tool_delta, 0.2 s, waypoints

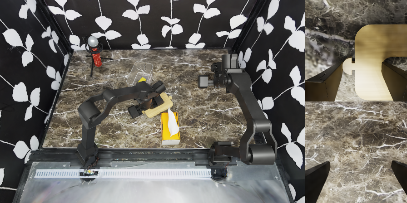R 292 681 489, 0 82 57, 100 0 0, 86. L -52 845 415, -7 99 11, 86 0 50, 48. Camera 859, -1 87 49, 100 1 0

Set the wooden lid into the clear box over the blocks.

R500500500500500500500 L503500480499500501456
